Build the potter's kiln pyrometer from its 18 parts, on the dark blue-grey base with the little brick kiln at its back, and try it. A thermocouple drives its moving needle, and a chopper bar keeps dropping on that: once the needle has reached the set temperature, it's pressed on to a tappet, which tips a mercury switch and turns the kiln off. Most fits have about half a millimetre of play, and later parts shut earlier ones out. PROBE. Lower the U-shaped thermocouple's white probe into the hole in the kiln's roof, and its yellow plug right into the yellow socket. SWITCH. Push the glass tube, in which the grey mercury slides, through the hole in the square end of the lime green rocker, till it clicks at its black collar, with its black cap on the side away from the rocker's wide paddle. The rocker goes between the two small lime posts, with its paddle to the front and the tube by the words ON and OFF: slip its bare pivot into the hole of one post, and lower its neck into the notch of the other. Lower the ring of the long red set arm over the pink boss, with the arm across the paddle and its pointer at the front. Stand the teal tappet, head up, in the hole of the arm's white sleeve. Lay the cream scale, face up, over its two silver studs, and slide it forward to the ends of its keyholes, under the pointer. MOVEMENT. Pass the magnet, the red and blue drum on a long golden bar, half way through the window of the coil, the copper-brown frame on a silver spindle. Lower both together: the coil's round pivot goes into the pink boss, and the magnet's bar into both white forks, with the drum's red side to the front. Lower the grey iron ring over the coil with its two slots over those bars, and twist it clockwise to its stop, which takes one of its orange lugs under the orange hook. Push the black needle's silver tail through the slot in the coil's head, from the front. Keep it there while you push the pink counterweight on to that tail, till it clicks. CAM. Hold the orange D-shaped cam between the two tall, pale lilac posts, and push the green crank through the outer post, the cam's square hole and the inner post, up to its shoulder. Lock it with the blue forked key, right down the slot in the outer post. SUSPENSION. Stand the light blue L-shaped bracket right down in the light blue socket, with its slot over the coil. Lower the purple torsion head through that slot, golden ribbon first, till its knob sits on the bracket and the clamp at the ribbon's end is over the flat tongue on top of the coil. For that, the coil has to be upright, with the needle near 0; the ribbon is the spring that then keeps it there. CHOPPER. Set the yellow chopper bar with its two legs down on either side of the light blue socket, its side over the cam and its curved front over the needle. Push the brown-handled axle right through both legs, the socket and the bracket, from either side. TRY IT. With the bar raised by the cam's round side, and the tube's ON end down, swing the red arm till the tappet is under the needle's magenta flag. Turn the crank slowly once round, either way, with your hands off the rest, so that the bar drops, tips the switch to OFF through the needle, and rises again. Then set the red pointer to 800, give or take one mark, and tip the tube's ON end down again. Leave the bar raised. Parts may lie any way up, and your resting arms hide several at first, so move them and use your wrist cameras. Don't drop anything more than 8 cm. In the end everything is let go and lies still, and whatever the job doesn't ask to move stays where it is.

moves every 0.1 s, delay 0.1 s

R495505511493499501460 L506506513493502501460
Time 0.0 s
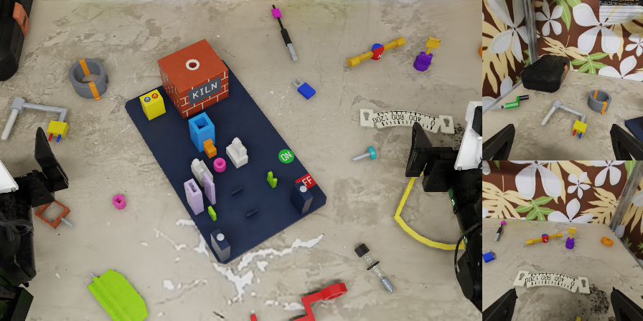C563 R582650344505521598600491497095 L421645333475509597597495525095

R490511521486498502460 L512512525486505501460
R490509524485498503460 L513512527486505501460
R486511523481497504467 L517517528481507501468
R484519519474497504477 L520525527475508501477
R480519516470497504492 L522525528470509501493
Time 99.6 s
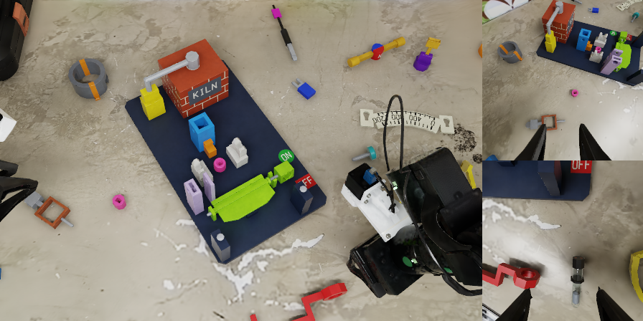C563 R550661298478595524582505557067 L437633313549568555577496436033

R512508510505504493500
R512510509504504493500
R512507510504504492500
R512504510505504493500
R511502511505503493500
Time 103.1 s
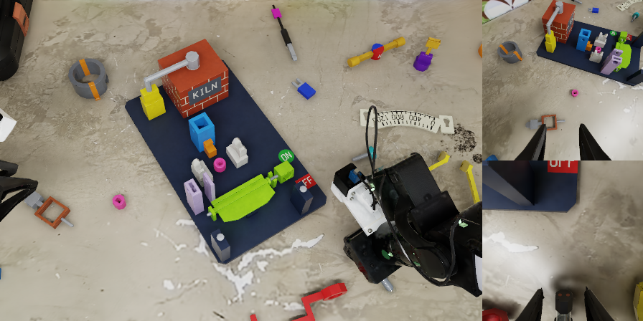C563 R550673306483594530583497555043 L437633313549568555577496436033

R505507496499502499500
R505506496
R505506495
R504506494
R504506494
R503506494
R503506494
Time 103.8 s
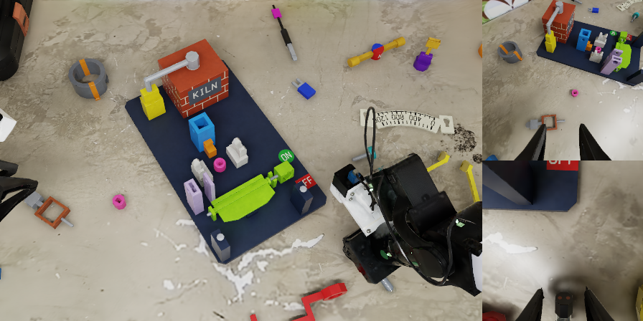C563 R550674306483594529583498555043 L437633313549568555577496436033

R503504495
R502502498
hold
hold
hold
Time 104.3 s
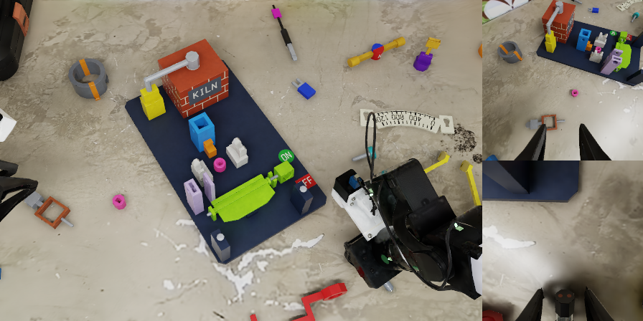C563 R551675304484595528584498555043 L437633313549568555577496436033

R500499500500500500460
R500499500500500500460
R500499500500500500478
R500499500500500500485
R500499500500500500485
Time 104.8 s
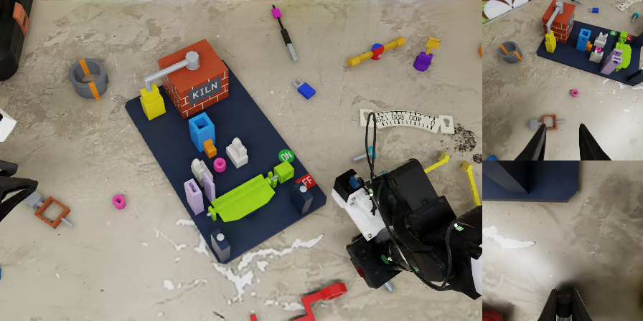C563 R551675304484595528584498555016 L437633313549568555577496436033

R500499500500500500485
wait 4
R501487496498500499490
R503474493496500498490
R502455494497501499490
R501442497
R499440501497501499490
R497444503495501497490
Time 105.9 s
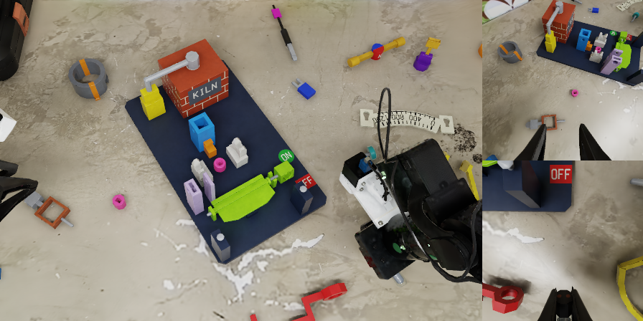C563 R551664305484595528584498554016 L437633313549568555577496436033

R491460512494501497490
R487476519495500497490
R484487523495500497490
R487493518497500498490
R483492524
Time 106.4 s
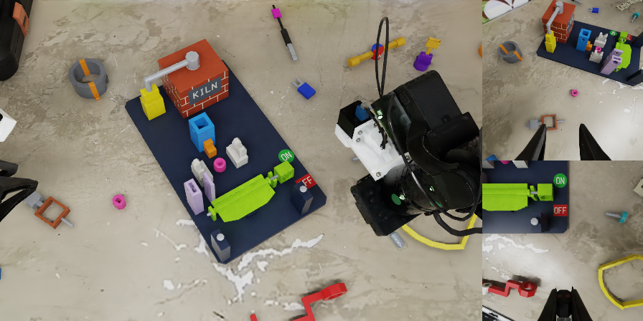C563 R546646313485595527585498552016 L437633313549568555577496436033

R479492528
R474493536
R471497539
R471501538
R472504536498500500490
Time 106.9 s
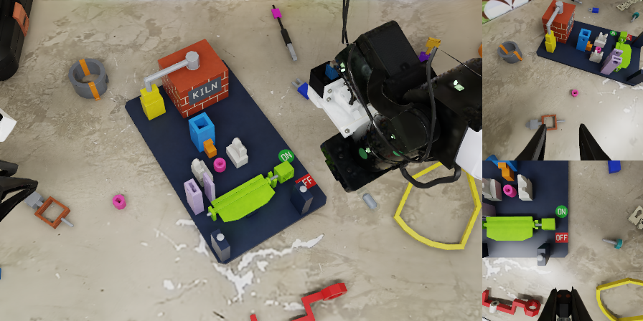C563 R538643325486595527585498552016 L437633313549568555577496436033

R472509535
R472512535
R471515533
R470517532
R470520532
